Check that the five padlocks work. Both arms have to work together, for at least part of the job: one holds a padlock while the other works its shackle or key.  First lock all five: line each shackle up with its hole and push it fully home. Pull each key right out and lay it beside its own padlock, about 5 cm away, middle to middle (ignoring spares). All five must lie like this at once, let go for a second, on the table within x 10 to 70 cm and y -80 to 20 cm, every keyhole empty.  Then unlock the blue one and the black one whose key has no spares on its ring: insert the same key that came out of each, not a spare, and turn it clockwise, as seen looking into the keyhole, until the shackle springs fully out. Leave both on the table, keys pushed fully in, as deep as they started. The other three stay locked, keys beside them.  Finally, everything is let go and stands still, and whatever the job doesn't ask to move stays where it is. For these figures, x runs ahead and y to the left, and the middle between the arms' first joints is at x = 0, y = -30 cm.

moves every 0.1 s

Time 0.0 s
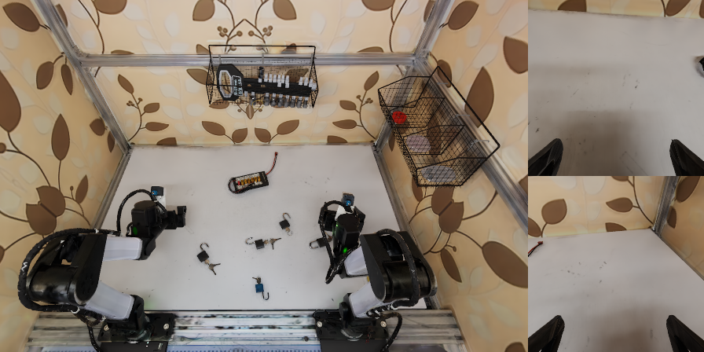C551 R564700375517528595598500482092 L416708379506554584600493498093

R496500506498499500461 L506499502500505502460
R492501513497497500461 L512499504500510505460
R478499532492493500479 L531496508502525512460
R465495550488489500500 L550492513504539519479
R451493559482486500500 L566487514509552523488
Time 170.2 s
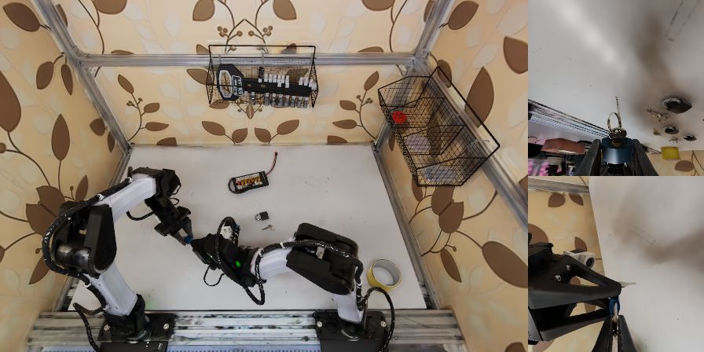C551 R443699340424540551534592479003 L438702345536589470558504581024

R500498500496504503498
R500498500498503501498
R500498500
R500498500
hold
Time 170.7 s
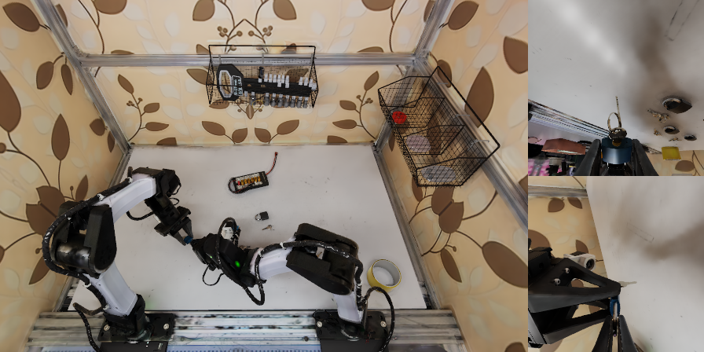C551 R443699340424540552531592475003 L438702345536589470559504581024

R500498500
R500498501
hold
R500498500
R500498500
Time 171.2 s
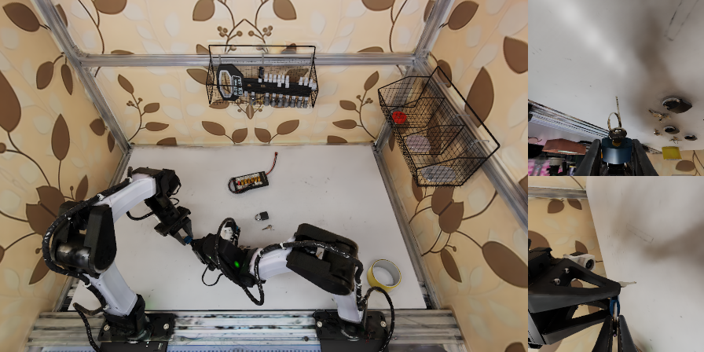C551 R443699340425540552532591475003 L438703345536589470559503581024

hold
R500498500
hold
R496500503
R493502506499501501498
R488504509498501502498
R484506512498501504498
R483507513498501504498 L502499499
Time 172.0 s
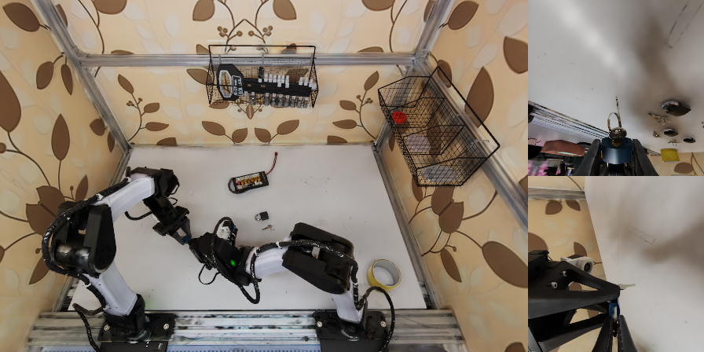C551 R440700341426541553532591474003 L437703345535589471558504582024

R483507512498500504498 L504499499
R487505509500499503498 L504499498
R489504506501498501498 L506498496499500497490
R491503505502497501498 L509496494498500496490
R492502504502497501498 L509496494498501495490
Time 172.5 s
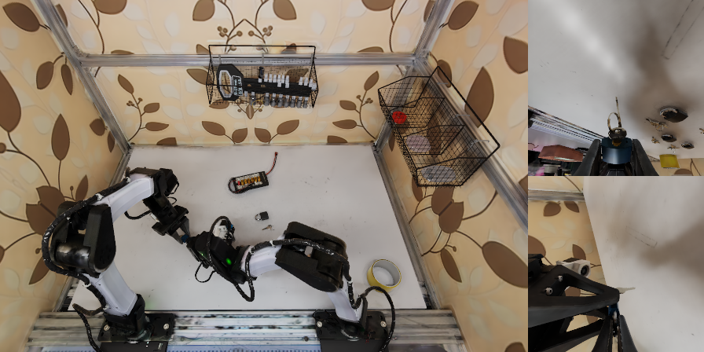C551 R438702343427542554532591474003 L435704347532591473557504582024

R491502504503496501498 L509495493498501495490
R491501504503496500498 L509495493497501495490
R491501504503496500498 L509495493497501495490
R491501504503496500498 L510494492497501495490
R491501504503496500498 L510494492497501495490
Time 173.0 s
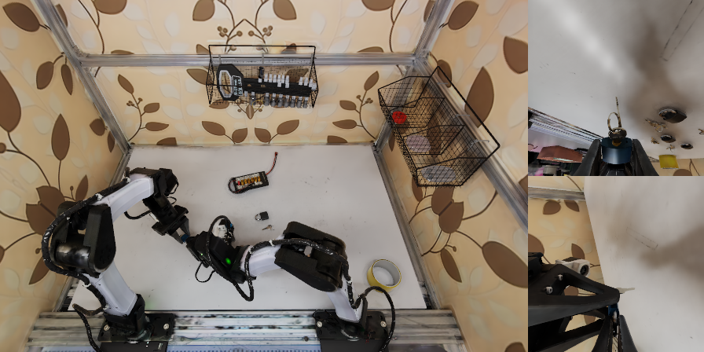C551 R438702343427542554534591476003 L435704347532591474556504583024

R491502504504496500498 L510494492497501495490
R491502504504496500498 L510494492497501495490
R491502503504495500498 L510494491497501495490
R490502503504495500498 L510494491496501495490
R490502502504495500498 L510494490496501495490
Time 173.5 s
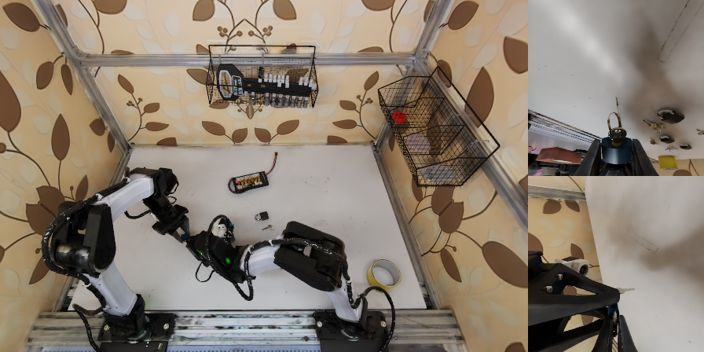C551 R438702344427542554536591478003 L435704347532591475556503583024

R490502502503495500498 L510494490496501495490
R490502502503495501498 L510493489496501495490
R490501502502496502498 L510493488495501495490
R490501502501496503498 L510493488495501495490
R490501502499497504498 L510493488495501495490
R490501502498497504498 L511493488495501495490
R494499498498497505498 L511493488495501495490
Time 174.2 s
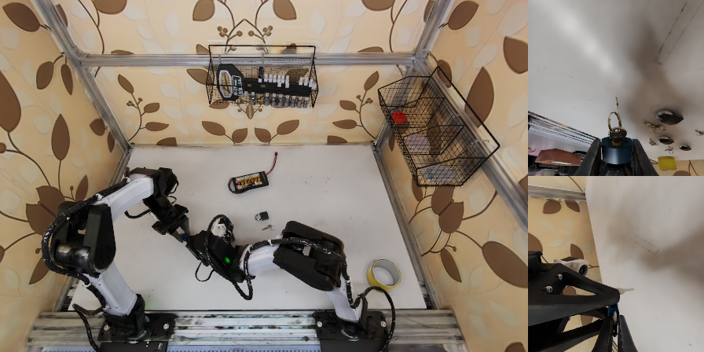C551 R438703345428542555536591479003 L435704348532592476556503583024

R499497495498498505498 L511493488495501494490
R504494490497498505498 L511493488495501494490
R511491488497498505498 L511493488495501494490
R515489485498498505498 L510493488495501494490
R515488485498498505498 L506494491497502495490
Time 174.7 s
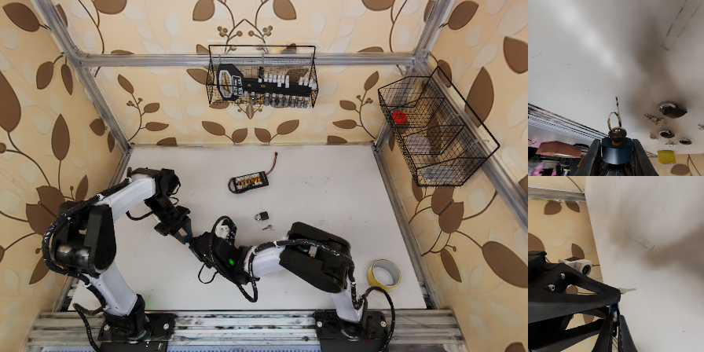C551 R441701342427542554535591477003 L438703345536589472556504583024

R509491489499498504498 L501497496
R505495493499498504498 L497499500
R503497496499499503498 L494501503503502502490
R502497496499499503498 L494501503503502502490
R502497496499498503498 L494501503503502502490
R502497496499498503498 L495502503503502502490
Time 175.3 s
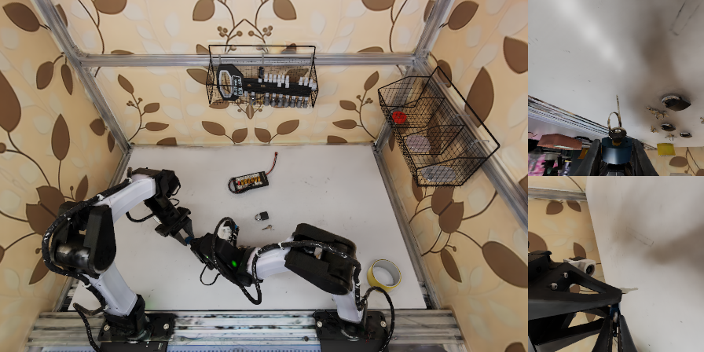C551 R442700341427541554534591477003 L439702344539587470556504583024

R502498497499498503498 L496502503503503502490
R502499497 L495503503503503503490
R501499498 L495503504503502503490
L494503505503502503490
L494504505503501503490
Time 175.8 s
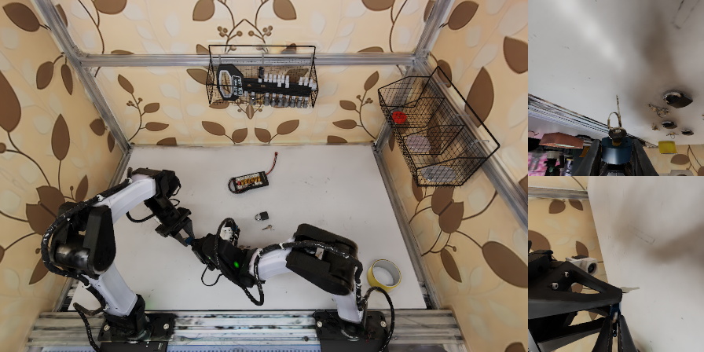C551 R443699340425540553532592476003 L440702343539587469557504582024

L495503505503501503490
L495503505503501503490
R498501500 L495503505502501503490
R497502502 L495503505502501503490
R495503503 L496503505502501503514
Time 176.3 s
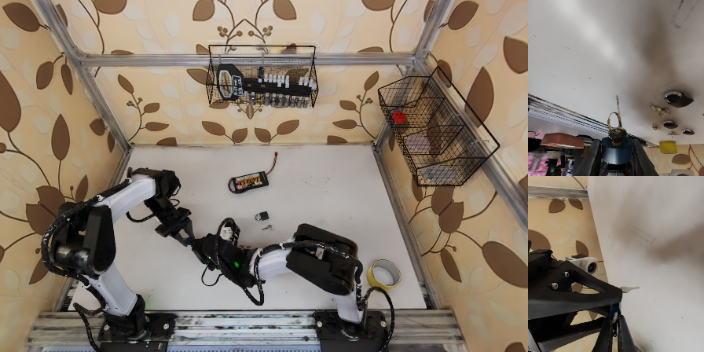C551 R443699340425540553532592476003 L440702343539587469557503582024

R493503504 L496503505502500503514
R493503504 L496503505502500502512
R494503505 L504499500499497498500
R495503506 L507498499497497496500
R495503506 L505499499496497496500
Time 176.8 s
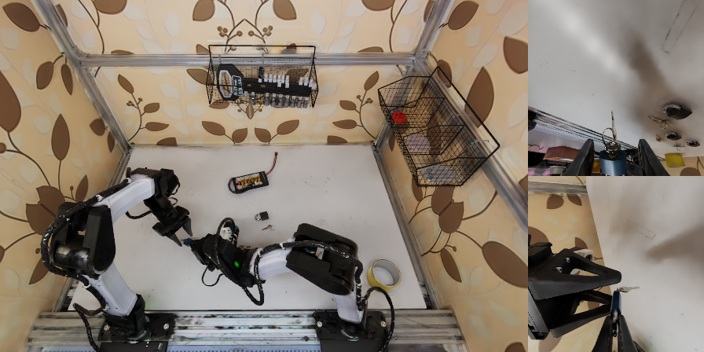C551 R442699339424540550532592476003 L436703346532591473560503580036

R495503507 L500502503497497498500
R495503507 L496506507497498499500
R495503506 L495507508497499500500
R496503505 L495507507
R499504503 L499504504
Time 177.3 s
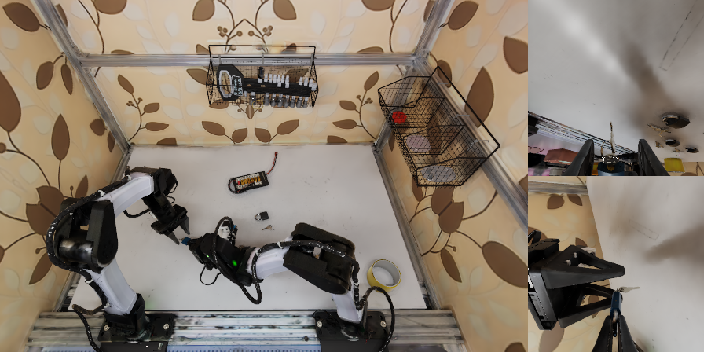C551 R441700340424540551532592476003 L433706348530591472560505580036

R501502503 L502501501498499498500
R501501502 L504500500498499498500
L505500499498498497500
L505499499498498497500
L506499499497498497500
